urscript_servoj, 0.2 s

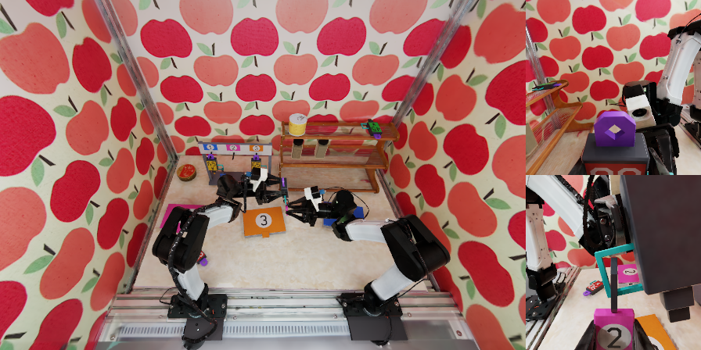R joints 23 94 34 64 -64 10, 270 -21 217, 4 100 3, 99 -4 -9, 29. L joints -22 100 52 73 68 -14, 309 6 300, -4 -99 16, -99 2 -16, 44. Camera -131 77 889, 64 0 -77, -1 -100 0
servoj([0.4052, 1.6369, 0.5964, 1.1146, -1.1167, 0.1688]) # right
rq_move(177) # right
servoj([-0.3914, 1.7486, 0.9108, 1.2696, 1.1890, -0.2413]) # left
rq_move(136) # left

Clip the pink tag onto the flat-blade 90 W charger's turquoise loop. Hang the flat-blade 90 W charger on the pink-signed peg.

servoj([0.4046, 1.6495, 0.5956, 1.1258, -1.1056, 0.1720]) # right
rq_move(255) # right
rq_move(255) # left
